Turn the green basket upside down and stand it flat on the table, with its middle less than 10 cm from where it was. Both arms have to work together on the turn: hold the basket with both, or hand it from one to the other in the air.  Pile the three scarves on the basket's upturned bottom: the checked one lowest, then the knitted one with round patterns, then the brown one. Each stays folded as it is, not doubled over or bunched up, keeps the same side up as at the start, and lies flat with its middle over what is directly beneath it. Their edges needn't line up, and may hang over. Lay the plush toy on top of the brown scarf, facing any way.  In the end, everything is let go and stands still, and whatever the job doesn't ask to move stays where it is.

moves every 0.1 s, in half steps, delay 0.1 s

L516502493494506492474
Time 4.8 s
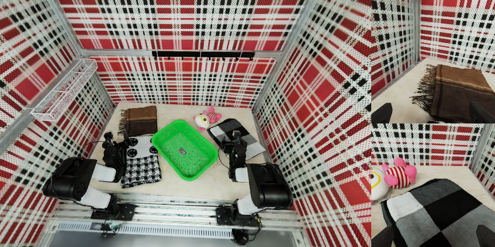C552 R569684368516524596599495485087 L400675369469504595595491531087

L531502485487512485474
L573502467472526463486
L608506451458536448500
L633528440435540435500
L643552434415538432500
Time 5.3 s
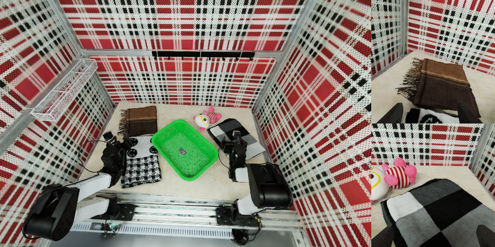C552 R569684368516524596599495485087 L414667364487516598595473517062

L645576424395530435500
L644582408385524439500
L636570398384510447500
L627562394382498457500
L623552392383484469500
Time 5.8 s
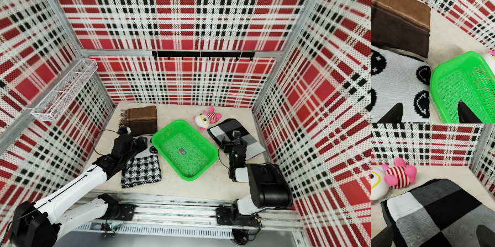C552 R569684368516524596599495485087 L445673353521567572584451521062

L619540391387476479500
L602528397397470491500
L586522404408466500500
L547514424432470505500
L519510441452476506500
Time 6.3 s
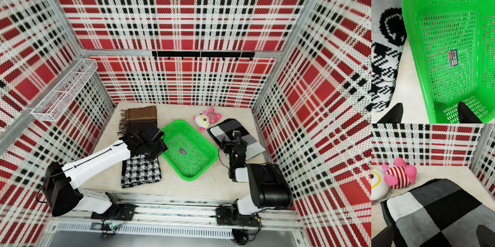C552 R569684368516524596599495485087 L470678339522594526577467555062

L494504456470484505500
L491498472482490505500
L495496482490494502500
L497496488492496502500
L500496492494498502500
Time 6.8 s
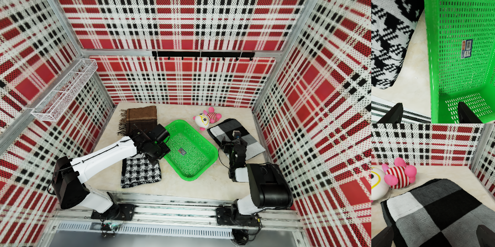C552 R569684368516524596599495485087 L469679335519597518573474563062

L500494492
L502496494
L500498494
hold
hold
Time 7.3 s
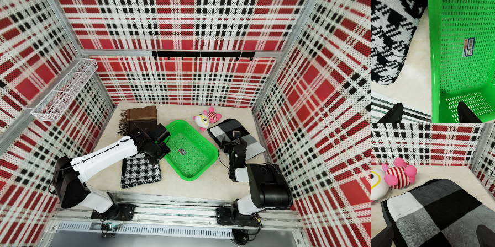C552 R569684368516524596599495485087 L469678334518597515573476564062

hold
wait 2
L504510504
L508522508
L515550513502498500500
L521574519
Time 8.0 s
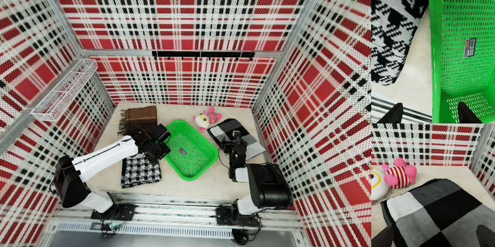C552 R569684368516524596599495485087 L470680335518597515573476564062

L523594519
L525598525502496498500
L523576525506496496500
L519554521508496496500
R493488488502498502465 L513528515508498496469
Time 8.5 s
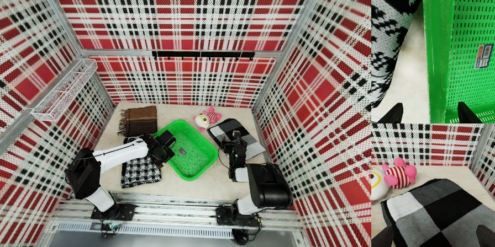C552 R569684368516524596599495485087 L473696337517598513572479566062

R489478476504496502465 L507516512506498498469
R476448447510492506481 L498512506504498500460
R465424427514488507500 L494514502502498502469
R450412410517482511500 L494510502502500502482
R446416404515480513500 L492508502502500500485
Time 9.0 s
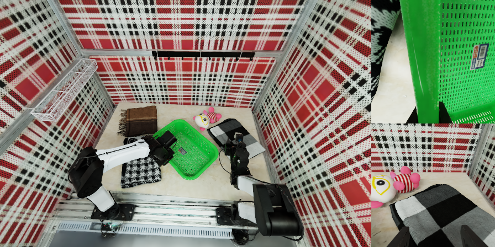C552 R566670358512512599599498488053 L475697338519597516572475565016

R438440405505478516500 L496488510508502492485
R430462407497476516500 L499470518513504483485
R416484416487472519500 L508450536525508467490
R413484424487472519500 L516432553536512450490
R409474430487474521500 L531420577549516432490
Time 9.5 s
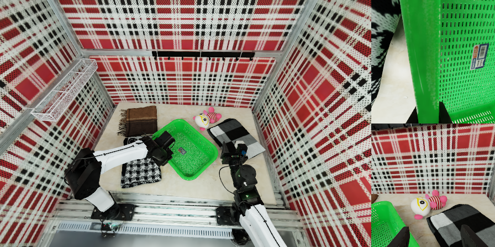C552 R548652339488499599599509512053 L474696339526595518571469564016

R413458430495478522500 L546414592561520419490
R413456434497482520500 L561408603568524411490
R419456439497488520500 L571398607576526405490
R418466450495492516500 L575382611582528400490
R414470458495494516500 L577370613588530398490
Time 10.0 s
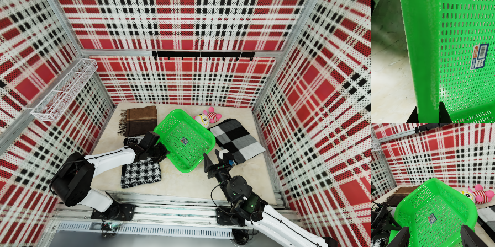C552 R522648323460502592591517539053 L476695351560572535552431551016

R433470471497500518500 L573368609590530400490
R449464480499502522500 L563364601592530398490
R482454493501506526500 L552364584586526406490
R498452500501506526500 L541360570582524414490
R506456502501506522500 L528366549573520431490
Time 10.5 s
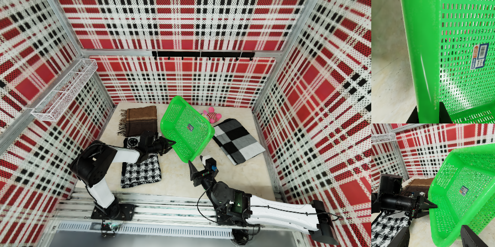C552 R509649319457505590589518542053 L484693366583535543524407529016

R506462500501504518500 L519370529564516445490
R506466500503504516500 L513370517556512459490
R504468500503502514500 L510372510549510470490
R502474500502502510500 L506388508543508476490
R502482500500500506500 L502406508537506480490
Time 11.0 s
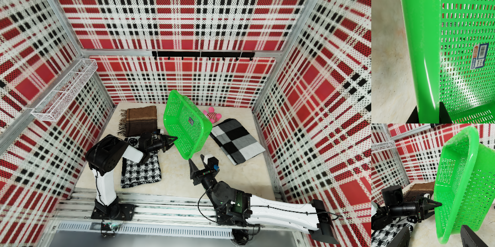C552 R510645319458501591588523540053 L487687369589515542509402517016

R500492498 L500414508535504482490
L500420508533502485490
R498506500 L500432506528502489490
R500508500 L500446502522500491490
R500508500 L500458502518500493490
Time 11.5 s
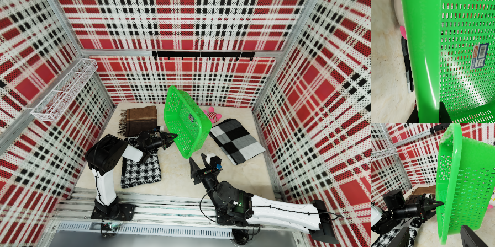C552 R511643319458500591588526541053 L487681370591507541504400509016

R500506500 L498470502512498495490
R500506500 L498486502508498498490
R500504500
L498504502
L498508502
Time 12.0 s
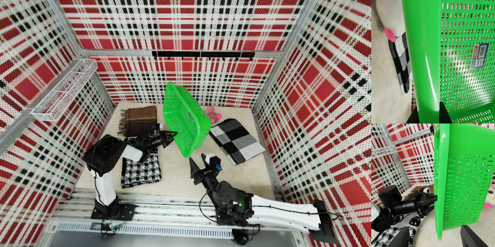C552 R511644319458501591588525540053 L487676370591501541500400501016

L498508502
L498508502
L500508502
L500508500
L500508500
L500508500
L500508498
L500508498
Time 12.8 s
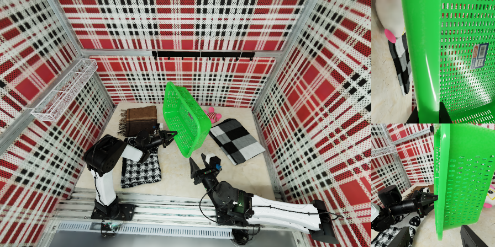C552 R511644319458501591588525540053 L487676370591501542501400501016

R499500512 L500508498
R495500524 L500508498
R488500549 L500508498
R479498563500496504500 L500508498
R469490563500492506500 L500506498
R462478554503488512500 L500506498
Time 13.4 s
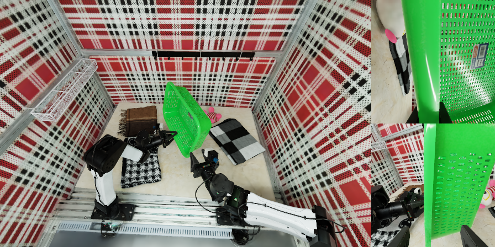C552 R511647328463504593591522535053 L487676370591501542501400501016

R463468532505486514473 L500504498
R471466515507488514473 L500504498
R480466505507490514460 L500504498
R488472503504492510473
R492478502504496508489 L502500496
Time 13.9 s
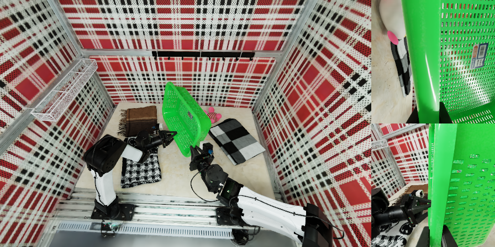C552 R507647334459504591589525539010 L486676371590502543501400502016

R494480500504496504491 L502502496
R494480500504498504491 L502502496
R494480500506498504491 L502502496
R494480500504498504491 L502502496
R496482500504498504491 L502502496
R496482500504498504491 L502502496
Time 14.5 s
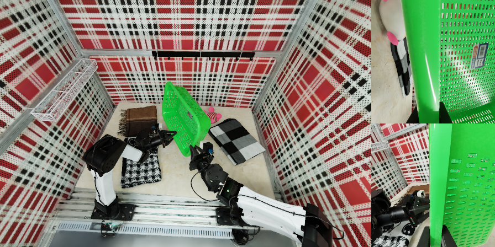C552 R507647334459505591588525539009 L486676371590501544501400502016

R498482500504498504491 L502502496
R498484498504498504491 L502504496
R498484498504498504491 L504504496
R498486498504498504491 L504504496
R498486498504498504491 L504504496
R498486498504498504491 L504506496
R498486498 L504506496
R498486498 L504506496
R498486500 L504506496
R498488500 L504506496
R498488498 L502506496
